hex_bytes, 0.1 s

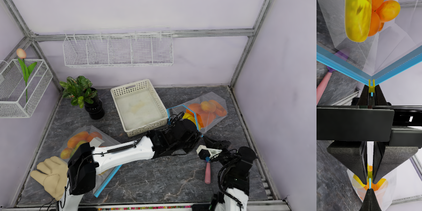R 200 688 381, -54 11 84, 39 -84 37, 1. L 170 678 390, 68 54 49, 40 -84 37, 7. Camera 875, 0 77 63, 100 1 0

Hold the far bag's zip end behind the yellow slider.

800800800800800800FFF8277FE7FD800800800FFF
